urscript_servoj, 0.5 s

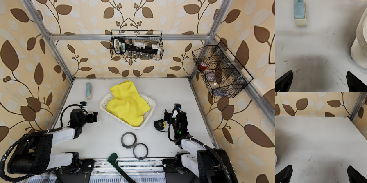R joints 4 63 7 37 7 1, 311 -300 110, 94 -5 -34, -4 -100 2, 92. L joints -3 76 17 20 0 -4, 324 284 65, 80 -5 -60, -1 -100 7, 92. Camera -125 -55 859, 63 0 -77, -1 -100 0
servoj([0.0667, 1.0961, 0.1219, 0.6378, 0.1177, 0.0205]) # right
rq_move(0) # right
servoj([-0.0583, 1.3202, 0.2883, 0.3544, -0.0083, -0.0769]) # left
rq_move(0) # left

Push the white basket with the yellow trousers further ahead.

servoj([0.0898, 0.7572, 0.3074, -0.4089, -0.1651, -0.2231]) # right
servoj([-0.7467, 1.0070, 0.1432, 0.1608, -0.3531, -0.2758]) # left
